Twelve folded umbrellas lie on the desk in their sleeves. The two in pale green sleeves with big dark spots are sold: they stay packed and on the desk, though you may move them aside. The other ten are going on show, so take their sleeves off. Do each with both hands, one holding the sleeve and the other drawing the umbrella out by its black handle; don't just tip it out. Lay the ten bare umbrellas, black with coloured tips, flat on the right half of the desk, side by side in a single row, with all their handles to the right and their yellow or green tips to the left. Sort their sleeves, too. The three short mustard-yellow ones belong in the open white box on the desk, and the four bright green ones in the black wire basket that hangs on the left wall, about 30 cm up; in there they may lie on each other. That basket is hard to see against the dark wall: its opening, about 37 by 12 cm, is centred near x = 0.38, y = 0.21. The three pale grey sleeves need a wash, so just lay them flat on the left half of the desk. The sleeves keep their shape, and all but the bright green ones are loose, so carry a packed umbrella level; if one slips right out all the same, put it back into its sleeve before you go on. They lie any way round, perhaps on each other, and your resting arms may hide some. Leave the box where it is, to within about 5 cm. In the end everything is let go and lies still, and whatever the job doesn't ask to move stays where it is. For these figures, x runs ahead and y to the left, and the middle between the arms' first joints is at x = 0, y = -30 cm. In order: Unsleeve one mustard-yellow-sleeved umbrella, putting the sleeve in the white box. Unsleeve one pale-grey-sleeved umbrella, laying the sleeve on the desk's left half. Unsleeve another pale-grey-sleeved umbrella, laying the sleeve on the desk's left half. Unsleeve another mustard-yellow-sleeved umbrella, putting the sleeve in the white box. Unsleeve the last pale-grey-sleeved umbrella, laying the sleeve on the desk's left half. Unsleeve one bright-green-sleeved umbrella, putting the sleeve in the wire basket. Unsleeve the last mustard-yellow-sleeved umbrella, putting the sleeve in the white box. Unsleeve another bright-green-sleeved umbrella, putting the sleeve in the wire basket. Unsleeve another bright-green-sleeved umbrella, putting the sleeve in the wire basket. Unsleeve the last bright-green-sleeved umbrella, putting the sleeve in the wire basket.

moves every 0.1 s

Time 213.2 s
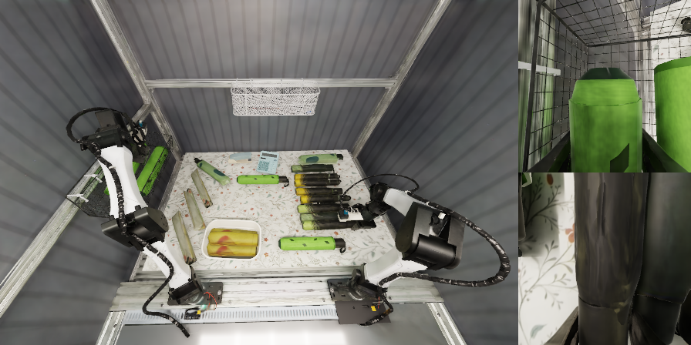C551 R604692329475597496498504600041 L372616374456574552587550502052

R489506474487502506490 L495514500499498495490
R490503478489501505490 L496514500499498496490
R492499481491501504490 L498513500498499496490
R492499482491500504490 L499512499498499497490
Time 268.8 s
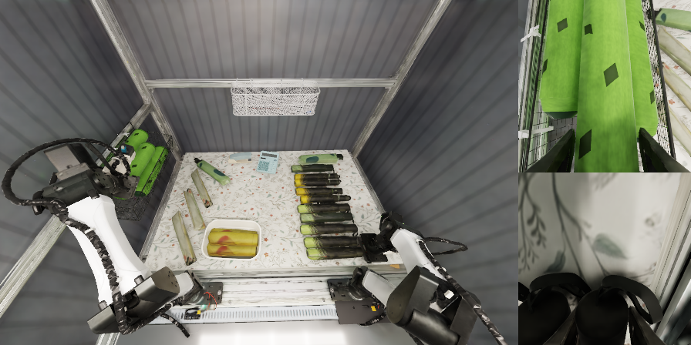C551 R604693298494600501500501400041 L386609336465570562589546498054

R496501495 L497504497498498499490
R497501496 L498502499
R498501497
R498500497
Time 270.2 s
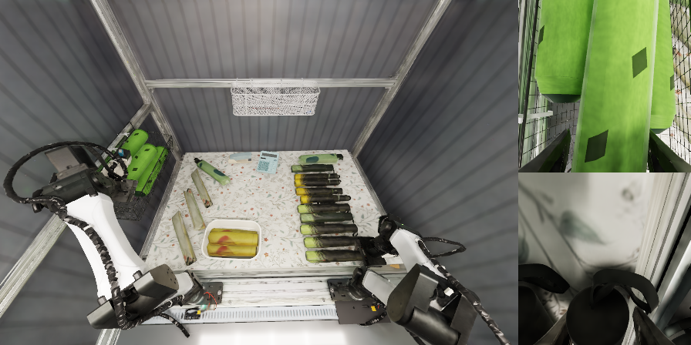C551 R601694294489599495501495400051 L382612333460574554589546502063

R509493512505500495500 L514484505507507500500
R508488509504500496500 L515478498507506500500
R506484506502500497500 L526477492506507499500
R503481501 L537478488506508498500
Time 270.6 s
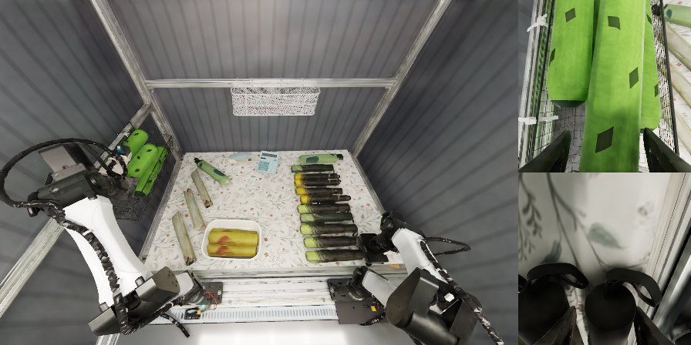C551 R603690298492600500501500400051 L386606333463570561589546501063

R501482498 L542485486503508496500
R500479496 L546496489501508494500
R499476495 L546506492499508492500
R498474494 L546514494498507490500
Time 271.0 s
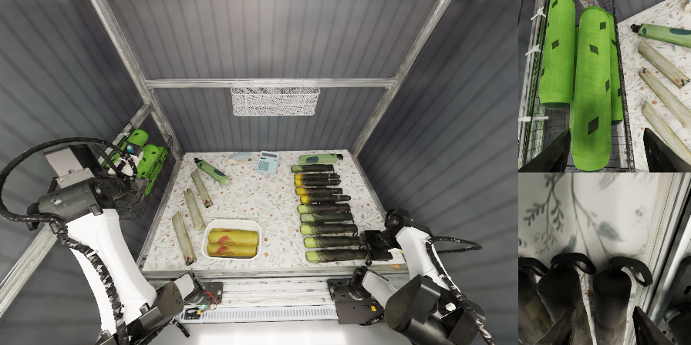C551 R604683299493600502501502400051 L400602331471567568589545494063

R498479493497501501500 L535517494496504491500
R497482492497501501500 L529516494496503491500
R496485492496500501500 L524515495496501493500
R497485494497500501500 L521515494495501494500
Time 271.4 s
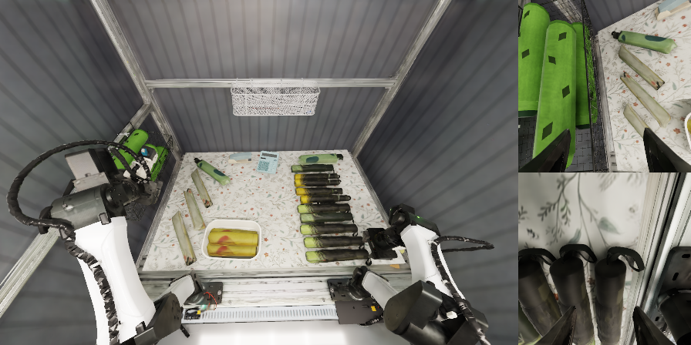C551 R604678298493600501500501400051 L411605331480569570591539488063

R498487495 L519513494496501495500
R498490494 L513511493496499496500
R498492495 L510511494496499496500
R498492495 L508510494496499497500
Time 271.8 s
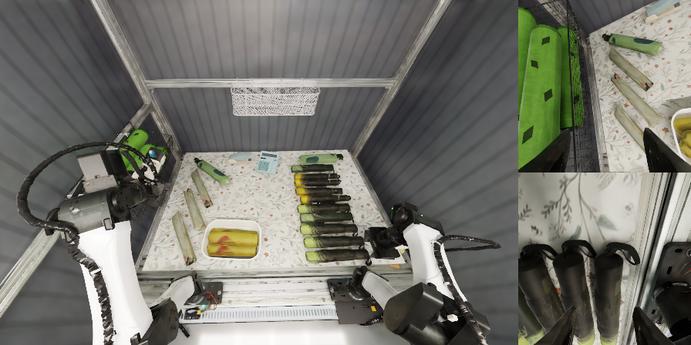C551 R604675298493600501500501400051 L416606330484569570592536485063

R499492496 L508511495496499497500
R499492496 L508511494495499497500
R499493497 L508510494496499498500
R499494497 L505509495496499498500
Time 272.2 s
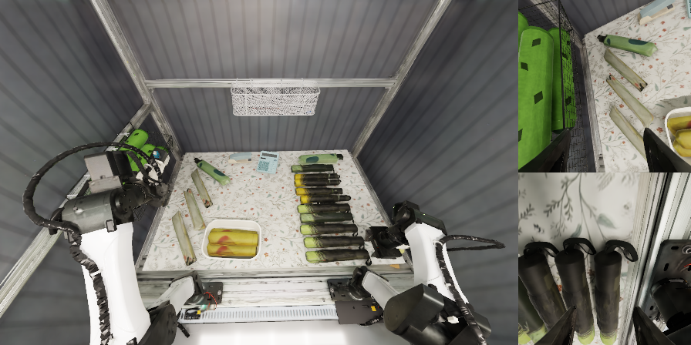C551 R604673298493600501500501400051 L419606330486570570592535484063

R499496497 L502509495496498499500
R499497497 L500508495496498499500
R499498497 L499508495496498499500
R500498498 L499508495496498499500
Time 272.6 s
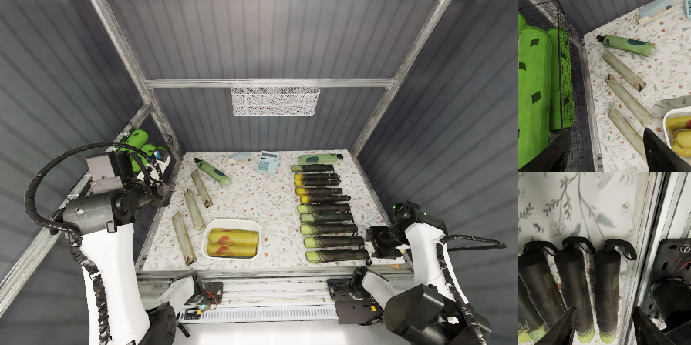C551 R604672298492600500500500400051 L419607330486570570593534484063

R500498498 L499508495496499499500
R500498498 L499507496496499499500
L500505497
L500503499
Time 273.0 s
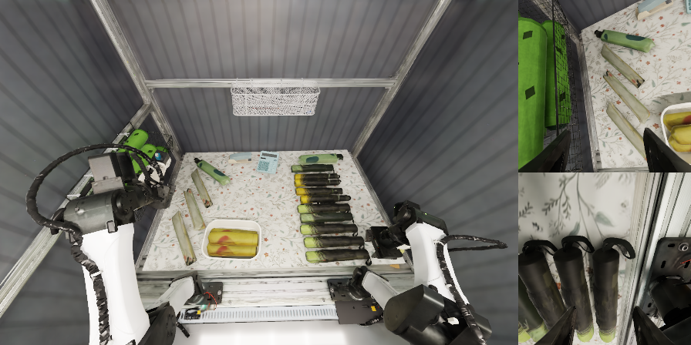C551 R603672297492600500500500400051 L419608329486572568593533484063

hold
hold
hold
hold
hold
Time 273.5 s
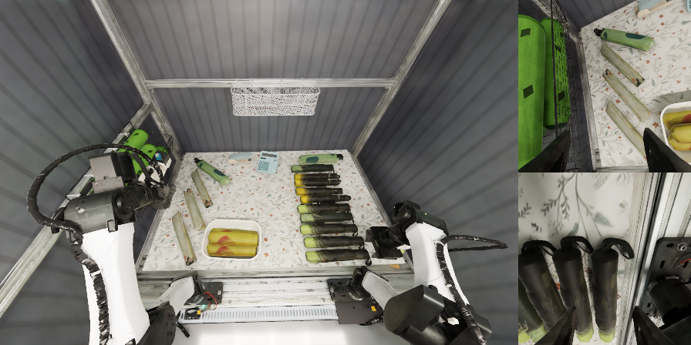C551 R603672297492600499500499400051 L419609329486573567593533483063

hold
hold
hold
hold
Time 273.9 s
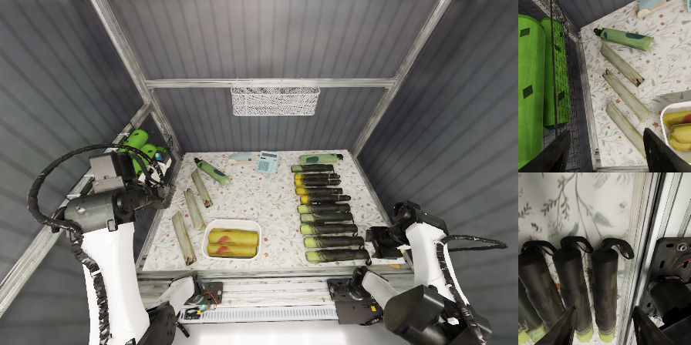C551 R604672297492600499500499400051 L419609329486573567593533483063

hold
hold
hold
hold
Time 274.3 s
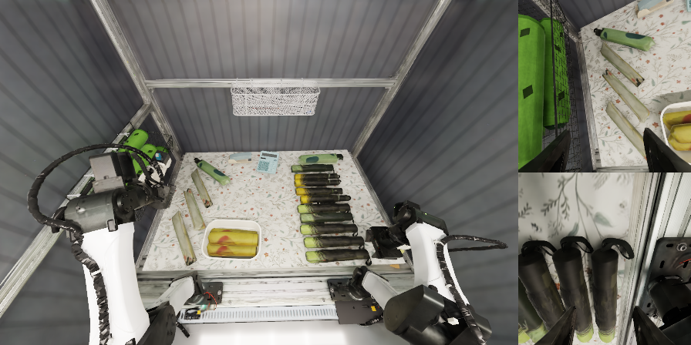C551 R604672297492600499500499400051 L419609329486573567593533483063

hold
hold
hold
hold
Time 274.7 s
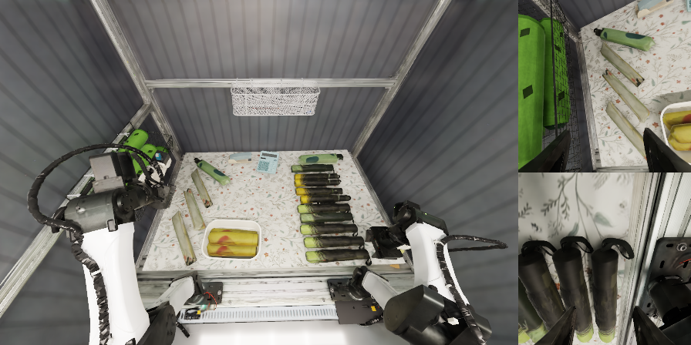C551 R604672297492600499500499400051 L419609329486573567593533483063

done
